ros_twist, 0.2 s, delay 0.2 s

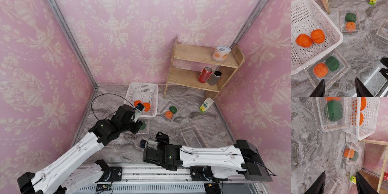R 167 -17 150, 78 4 -62, 62 -12 77, 52. L 233 105 232, 53 -46 -72, -65 -76 0, 50. Camera -53 66 798, 63 0 -77, 0 -100 0

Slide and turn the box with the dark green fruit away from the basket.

right_twist: {linear: {x: -0.003, y: 0.077, z: -0.061}, angular: {x: -0.11, y: -0.18, z: 0.02}}
right_gripper: {position: 0.051}
left_twist: {linear: {x: -0.001, y: 0.003, z: 0.000}, angular: {x: 0.01, y: 0.00, z: 0.01}}
left_gripper: {position: 0.050}
